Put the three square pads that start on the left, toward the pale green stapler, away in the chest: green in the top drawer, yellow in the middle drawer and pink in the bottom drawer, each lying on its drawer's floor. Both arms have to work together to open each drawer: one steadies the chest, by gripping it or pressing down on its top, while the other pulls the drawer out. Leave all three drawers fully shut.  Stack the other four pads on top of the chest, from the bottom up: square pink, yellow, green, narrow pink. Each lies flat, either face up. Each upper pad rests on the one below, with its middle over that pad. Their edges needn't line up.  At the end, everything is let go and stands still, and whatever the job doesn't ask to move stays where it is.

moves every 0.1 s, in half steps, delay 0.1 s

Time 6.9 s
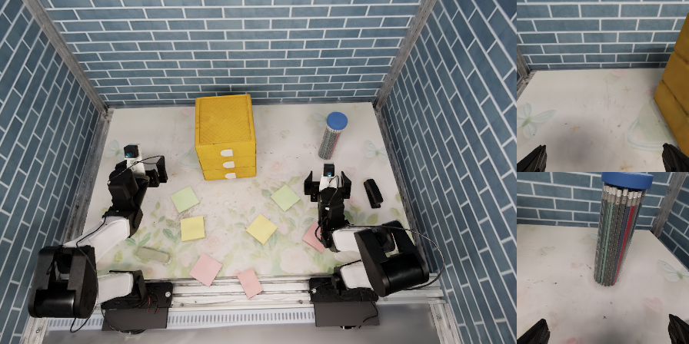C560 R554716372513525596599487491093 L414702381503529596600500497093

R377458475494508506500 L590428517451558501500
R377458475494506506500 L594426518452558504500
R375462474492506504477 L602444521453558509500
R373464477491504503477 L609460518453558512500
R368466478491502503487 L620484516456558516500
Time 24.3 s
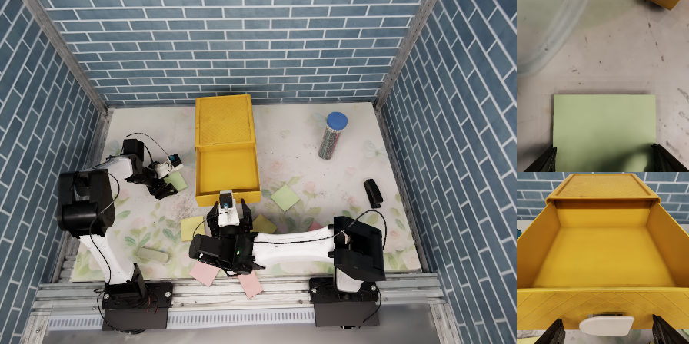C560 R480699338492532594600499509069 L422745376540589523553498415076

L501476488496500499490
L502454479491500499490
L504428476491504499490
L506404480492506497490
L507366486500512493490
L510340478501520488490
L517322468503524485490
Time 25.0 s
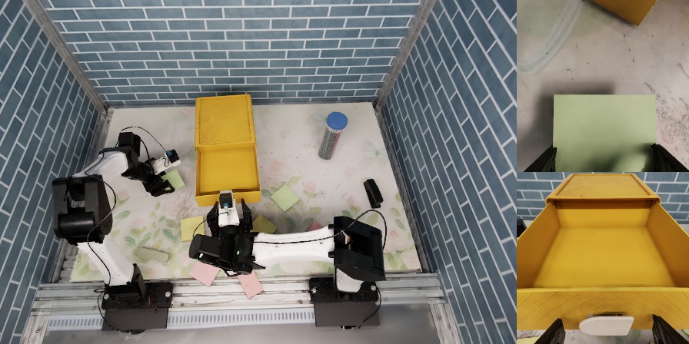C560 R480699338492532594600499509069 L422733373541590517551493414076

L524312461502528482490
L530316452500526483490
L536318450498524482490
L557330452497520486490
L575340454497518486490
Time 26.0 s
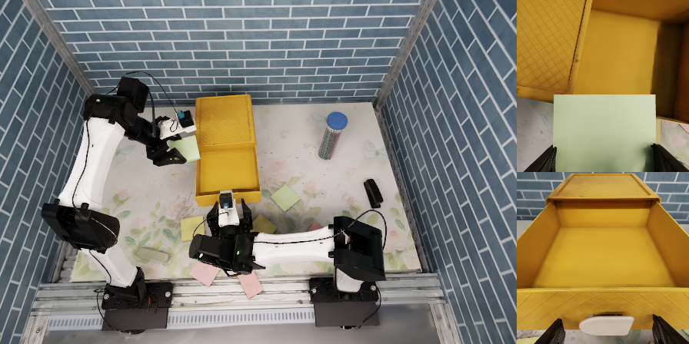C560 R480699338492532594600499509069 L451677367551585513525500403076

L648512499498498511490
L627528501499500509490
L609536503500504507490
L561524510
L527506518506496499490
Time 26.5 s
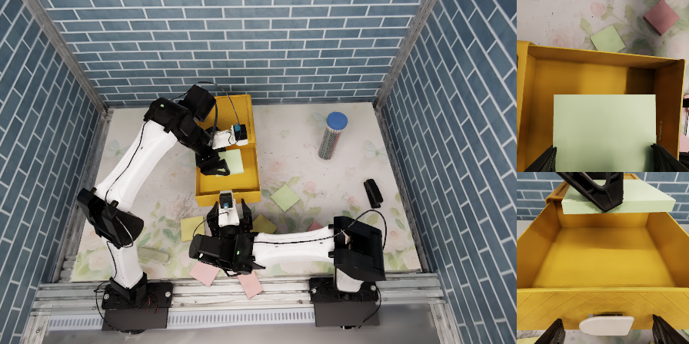C560 R480699338492532594600499509069 L479683360545589503517495402076

L506488523509494497490
L503482521511496495490
L502484516508496496490
L502484516508498496490
L501484513505498496490
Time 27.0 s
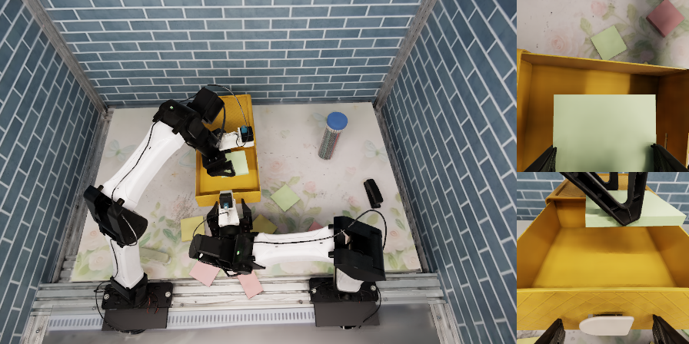C560 R480699338492532594600499509069 L481685361544590504518496402076

L500486510505498496490
L500490507
hold
hold
hold
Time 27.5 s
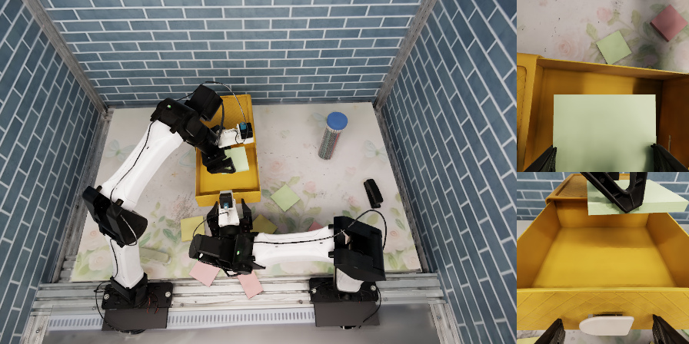C560 R480699338492532594600499509069 L481683363545589507519498402076

L501522498500502500490
L505542496
L503566495
L504564498
L506544502508504496490
L509530504509504494490
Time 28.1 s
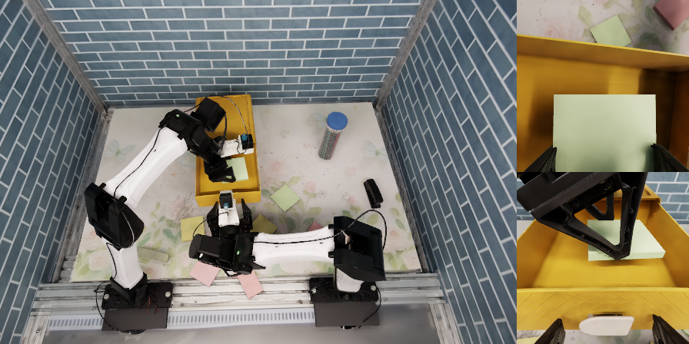C560 R480699338492532594600499509069 L481696362542591503519494402076

L508522506512504493490
L506520502509504494490
L506516499508504496490
L506506499508504496490
L504502498507502497490
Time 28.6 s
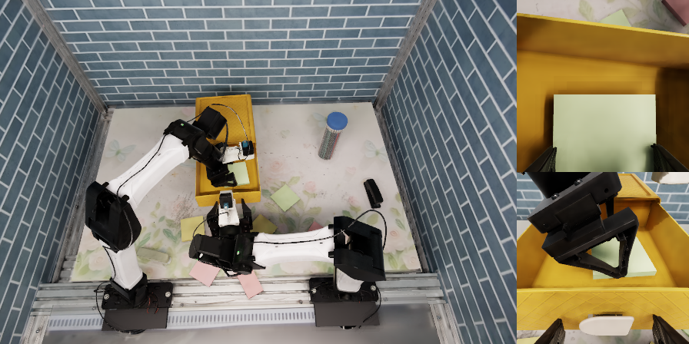C560 R480699338492532594600499509069 L481703363544590504519495402076

L502502494505502496490
L502504494504504498490
L500508493
L502510494
L501508491
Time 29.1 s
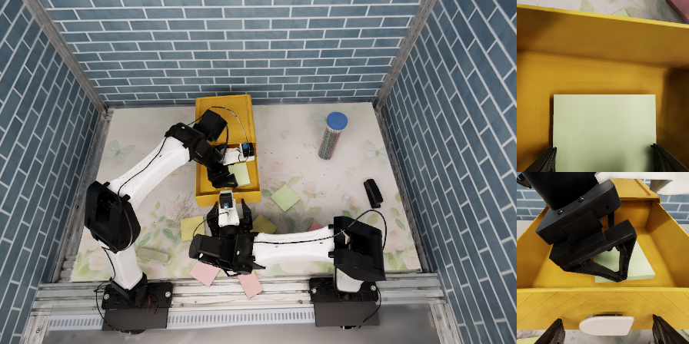C560 R480699338492532594600499509069 L482705363545589506519497402076

L500506490
L498506489
L497504486
L497506486
L497506486
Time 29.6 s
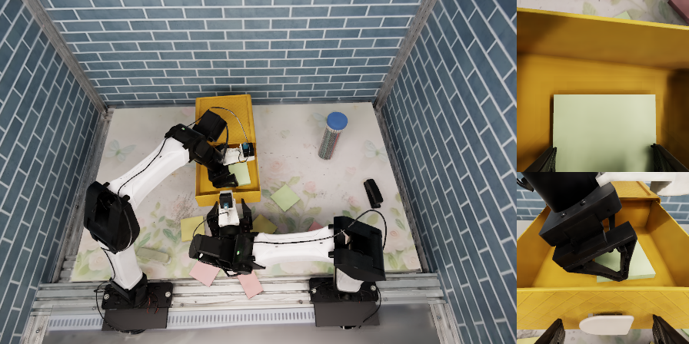C560 R480699338492532594600499509069 L482706364545589507519498402076

L496504488
L496504488
L497504491
L496504492
L497504493
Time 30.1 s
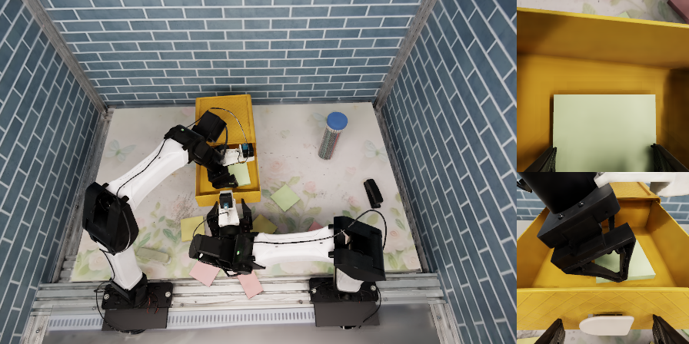C560 R480699338492532594600499509069 L482706364546589507518499402076

L497504493
L496504495
L497504498
L497504498
L498502496
L498504496
L497502498
L497502498
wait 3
L498502499500498500514
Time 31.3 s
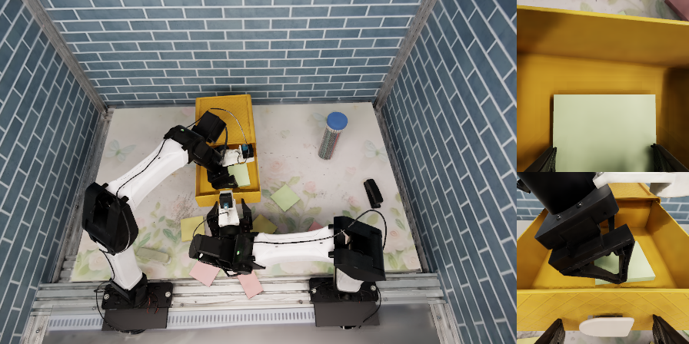C560 R480699338492532594600499509069 L482706363546589507518498402076

L498502499500498500510
L498502499500498500509
hold
L493474493495498504500
L486448481490498508500
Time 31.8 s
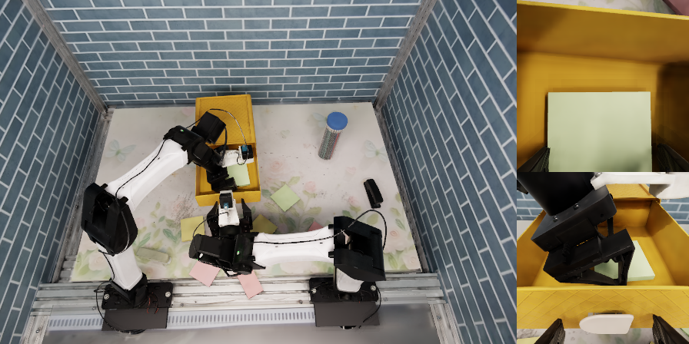C560 R480699338492532594600499509069 L481706362545589506517498402085

L490410483490498508500
L501380498496498499500
L509376523502490489500
L511384537504482483500
R489496524502496501500 L504408573509468472500
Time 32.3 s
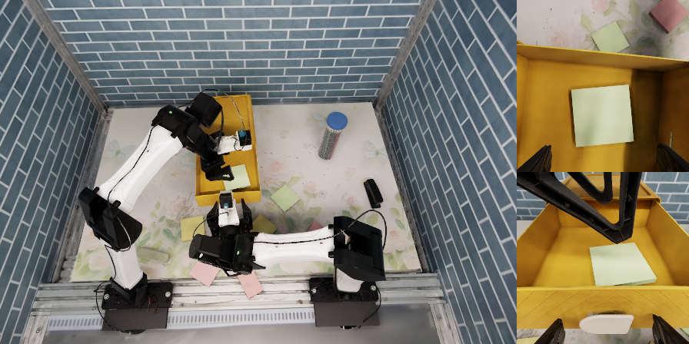C560 R480699338492532594600499509069 L480686361544590506519497402085

R478492548502492501500 L496426613513456463500
R475494580502490501500 L482454647516448458500
R476500600500490500500 L482462676523446455500
R477504610498490499500 L483474689527446456508
R474508610499490497500 L483486693531448458508
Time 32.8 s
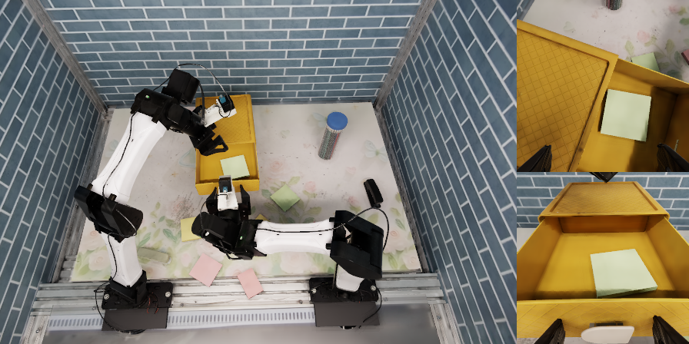C560 R479698351492531595600499509069 L472677381552582525546498411086

R472508609498490499500 L483504667525458466505
R469498607499490502500 L484516641521466473500
R471492594499492504500 L496504599518480481500
R476492578501492506500 L506488567517488485500
R479494556501492506500 L515476546518494488500
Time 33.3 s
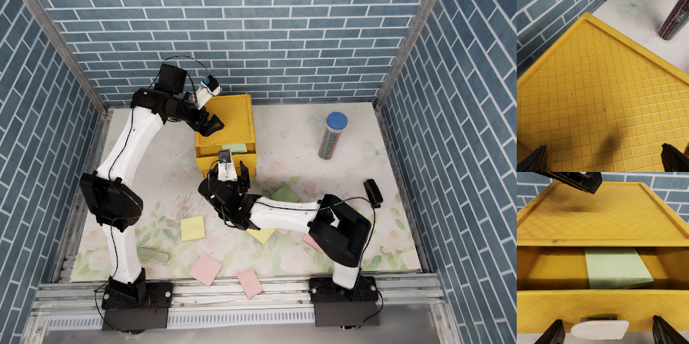C560 R479700372494533594600496508069 L466683402552575541566496425092

R481494543501494506500 L515472539519496489500
R481492535501494506500 L513476535517498490500
R484492535501496506500 L511476534516498491500
R485494526501496506500 L511474529514500493500
R485494519501496506500 L510478524513500495500
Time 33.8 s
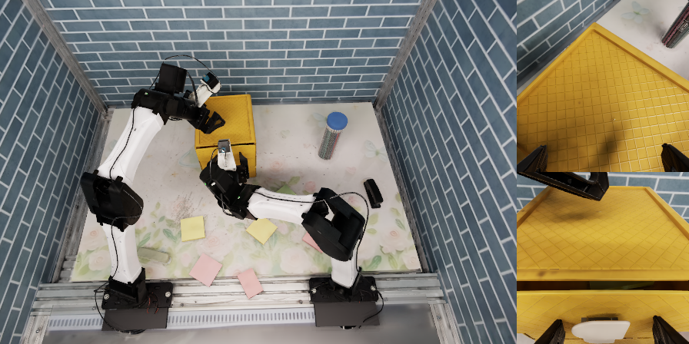C560 R478700379494533594600496508069 L467682405553572545567496426092

R486494510501496506500 L508482517511500495500
R486494510503496507500 L505488511507500497500
R487494508501496506500 L504494505
R487494508501496506500
R490494508501496506500
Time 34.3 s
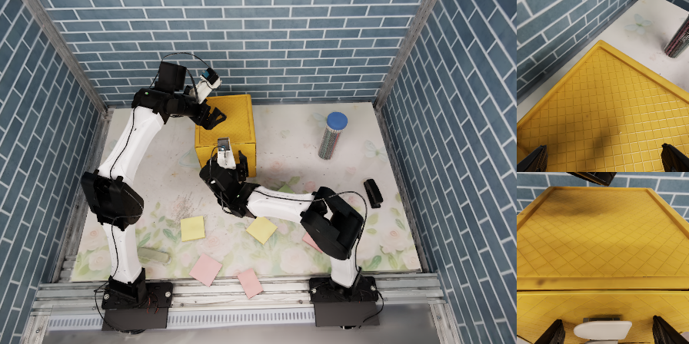C560 R477700380493533594600497508069 L467680407554569549568499426092

R492496504
R495498504
hold
hold
hold
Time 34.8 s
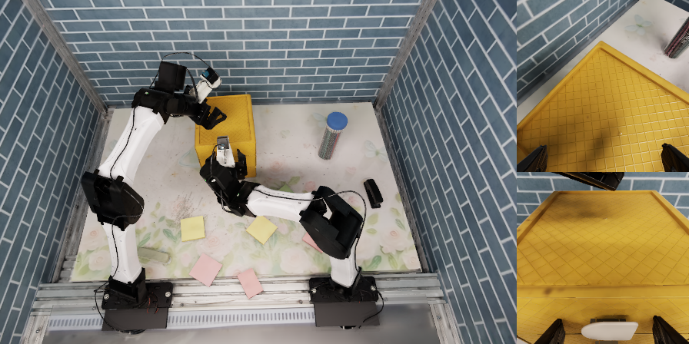C560 R476699381491532594600499510069 L468680408554568549568499426092

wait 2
R501514484 L493518496
R504530469 L487536494
R508558467 L489546495
R511584469 L490530493
R508568477 L493488500511502495500
R507562490 L493494496507502497500
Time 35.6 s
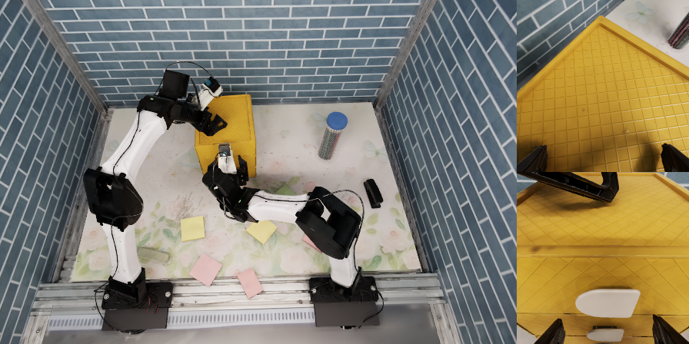C560 R477707379490533594599498511069 L467689408554570546568497426092

R507550497 L493502493
R507538497 L492502490
R510538507 L490510486
R509530511 L490518483
R508526510 L490520483
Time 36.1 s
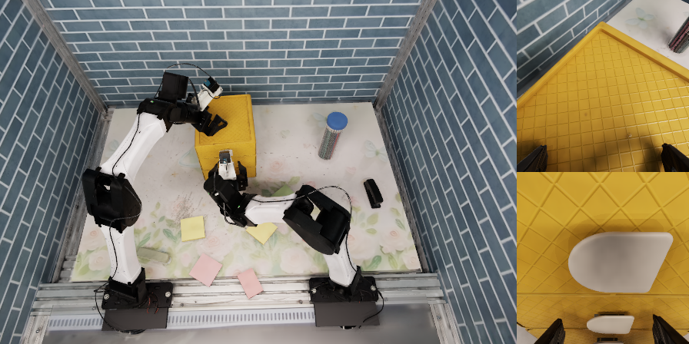C560 R476715379490532594599499511069 L467689409555568549567498426092

R508520506 L489526481
R506510499 L487532479495500504500
R502506497 L487536477493500503500
R505506496 L485542476491500503500
R505508496 L485548473489498505500
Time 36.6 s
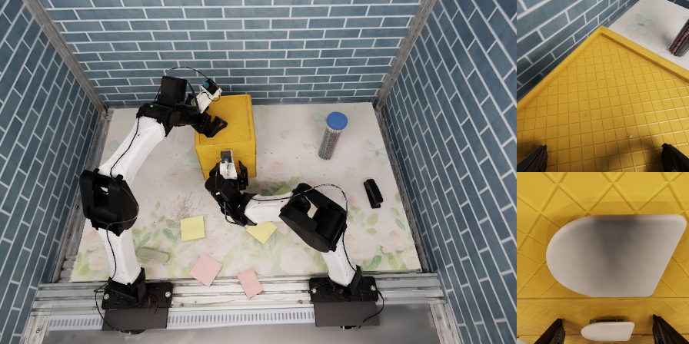C560 R476717381491532594600500510069 L468689409557564551567500425092

R505508496 L485554473487498508500
R505508496 L485554473486498510500
R503508495 L485554473483498510500
R502504497 L483554472483498510500
L482554473482498512500
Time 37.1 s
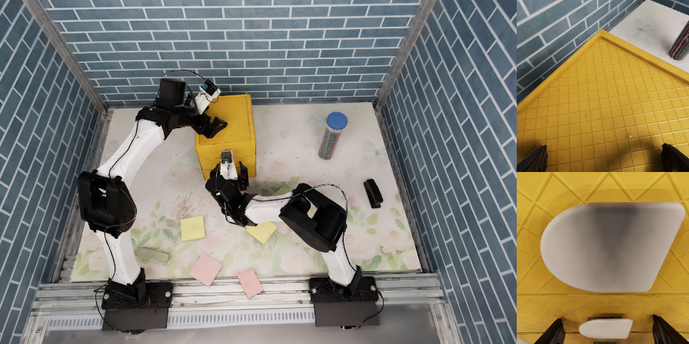C560 R477717381491532594600499510069 L468689408558562553567500426092

L483554472482498512500
L485554473482498512500
L484552474483498510500
L484552474482498512500
L485552473481500511500
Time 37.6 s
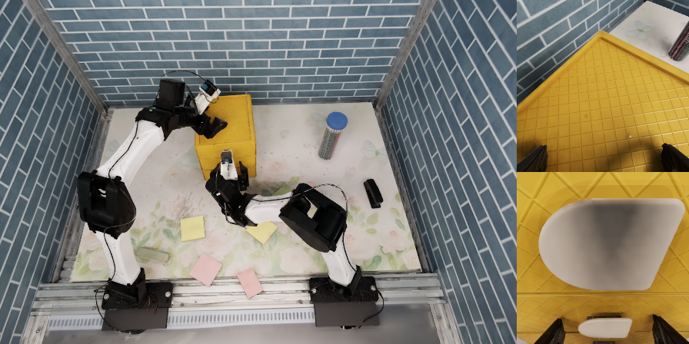C560 R477718381491532594600499510069 L467689408559561553567501426092

L486552474481500511500
L486552474481500511500
R503500499501500498462 L486552474481500511500
R503500499501500498462 L486552474481500511500
R502500501501500498479 L486552474481500511500
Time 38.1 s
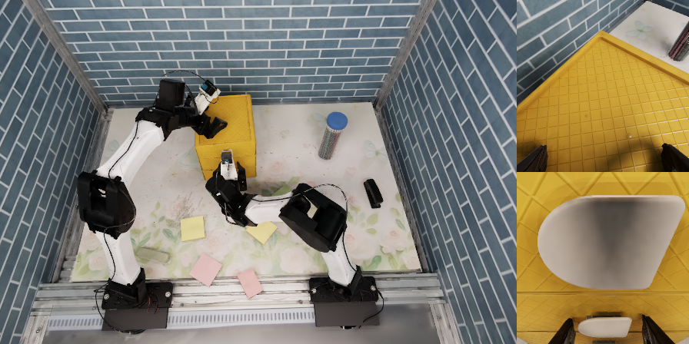C560 R477718381491532594599499510045 L468689408559561553567501426092

R503498499501502498494 L486552474482500512500
R503498499501502498494 L486552474482500512500
R502498501501502498494 L486552474482500512500
R510498482501504498504 L486552474481500511500
R516500462500506500500 L486552474481500511500
R523500434500508500500 L485552476481500511500
R527502410498510499500 L486552474481500511500
R531504398499510497500 L486552474481500511500
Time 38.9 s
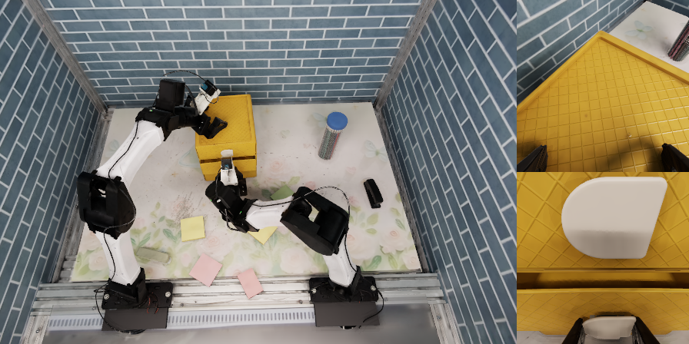C560 R477718374490531594599499511037 L468689408559561553567501425092

R532504396499510497500 L486552474481500511500
R534506395499510497500 L486552474482500512500
R536506396498510496500 L486552474482500512500
R535506398498510496500 L486552474482500512500
R534506403499508494500 L485552476481500511500
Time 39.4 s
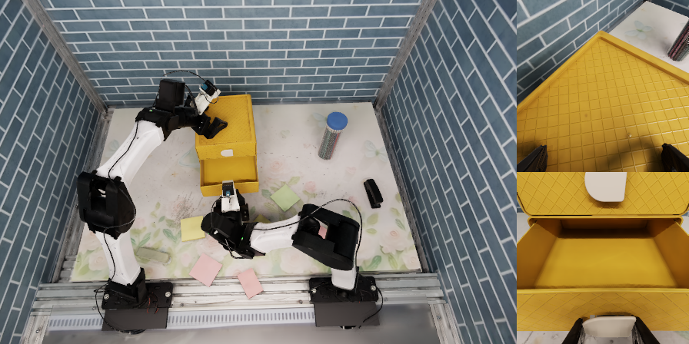C560 R479718353490531594599499510037 L468689408559561553567501425092

R524502417499504497500 L485552476482500512500
R517500432499502497500 L485552476482500512500
R514500458 L485552476482500512500
R513500477 L485552476482500512500
R510500492 L485552476482500512500
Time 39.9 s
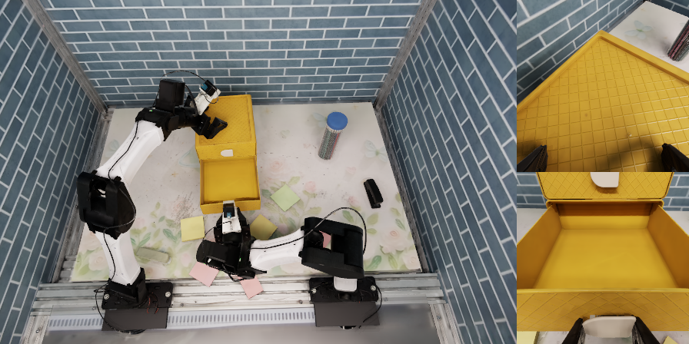C560 R480718340490530595599499510037 L468689408559561553567500425092

R509498497 L485552476482500512500
R508498498 L485552476482500512500
R508498498 L485552476482500512500
R508498498 L487552477482500512500
R508498498 L485552476482500512500
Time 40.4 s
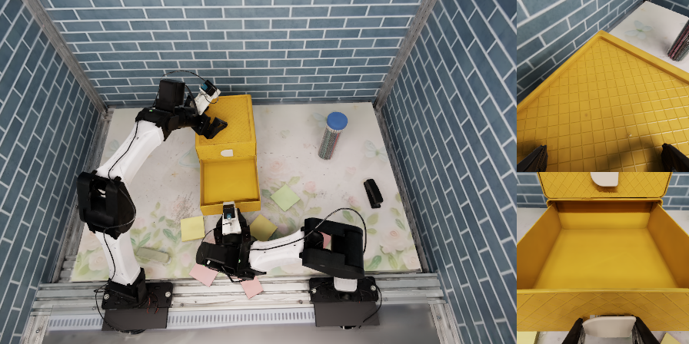C560 R480718339491531595599499510037 L468689408559561553567500425092

R506500499 L485552476482500512500
R503498502 L487552477482498512500
R503500502 L485552476482498512500
L485552476482498512500
L484550477482498512500
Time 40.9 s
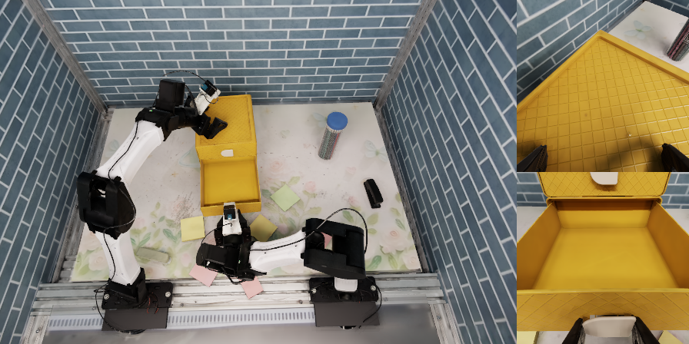C560 R481718338491532594599499510037 L468689408559561553566500425092

L484550477482498512500
L484552477482498512500
L484552477482498512500
L484552477482498512500
L484552477482498512500
L484552477482498512500
L484552477482498512500
L484552477482498512500
R502498501500500500533 L483520472477498513500
R502498501501500498533 L482490466471498514500
R497498501501500503521 L483474472473498515500
R488494497500498507500 L489462488481496511500
R497488476501500506500 L483444482491490510500
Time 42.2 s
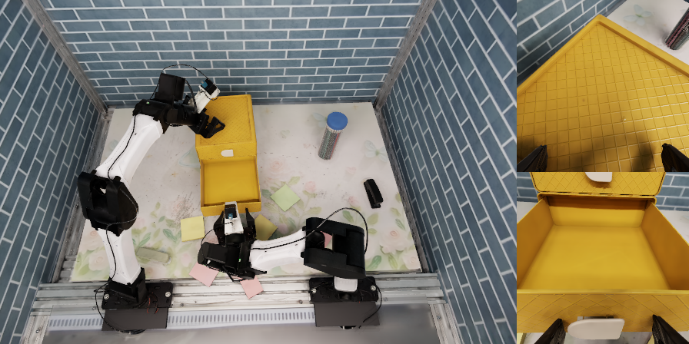C560 R483718339493532594599495509069 L466687405555570546568496426092

R507484457 L477428473497482512500
R524476451 L464430432498472513500
R532468452500498507500 L459430400498466513500
R568468481500498507500 L454442365498464513500
R601476503499496504500 L452446357502462511500
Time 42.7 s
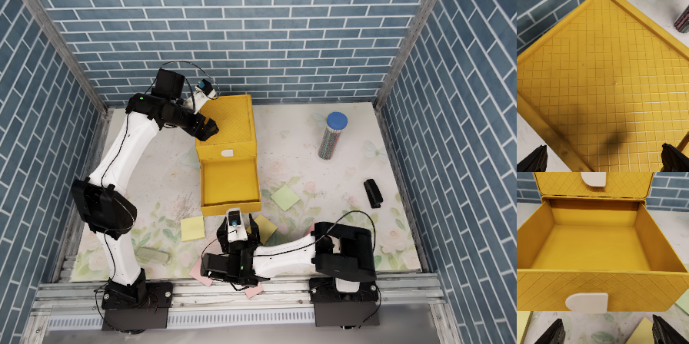C560 R487715333492532594599496510069 L460683394541580544576497435092

R614490517501498503500 L453474359500460510500
R598492523499502504500 L458500366497458508500
R548500515 L461520372497456505500
R509506504496496502500 L463530376497454505500
R487510498494494501500 L466538383499450502500
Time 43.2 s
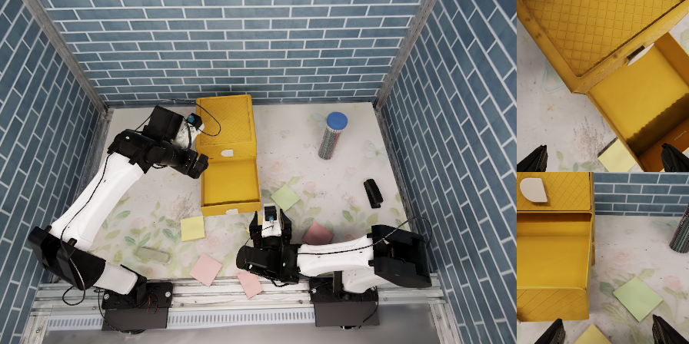C560 R508711335494529595600497507069 L453685362524587543586501450092

R485512497494494501500 L470542388501446498500
R486512495494494501500 L473556397501442496500
R488512497494494501500 L476566407501438491500
R489512498494496501500 L484582431502432487500
R492510497 L489594449501428484500
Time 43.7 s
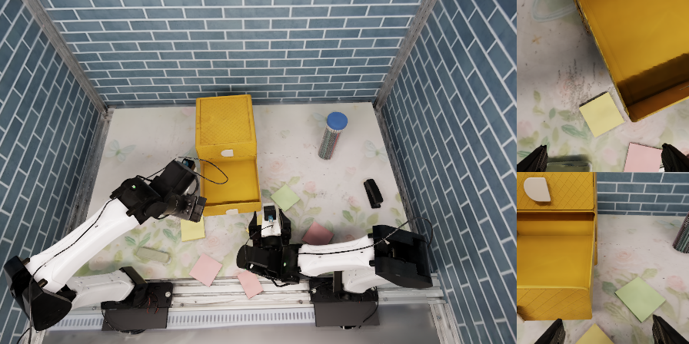C560 R507711335492530595600498509069 L449702335508592539596503472092

R494506498 L497602479503428481500
R497504501 L507604497505428479500
R498500499 L506598506505440486500
L506594506502454494500
L508552513506470492500
